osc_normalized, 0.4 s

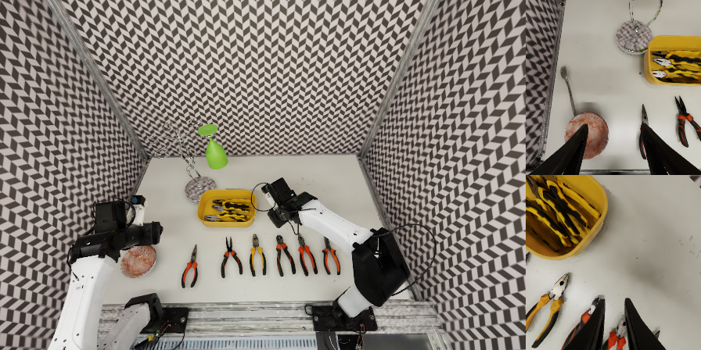R 326 -107 113, 43 14 -89, 58 -80 15, 27. L 232 329 183, 57 1 -82, 1 -100 0, 67. Camera -106 -51 869, 64 0 -77, -1 -100 -1

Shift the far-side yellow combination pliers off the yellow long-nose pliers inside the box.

[0.386, 0.509, -0.020, -0.086, 0.155, 0.756, 0.41, 0.000, 0.000, 0.000, 0.000, 0.000, 0.000, -0.40]
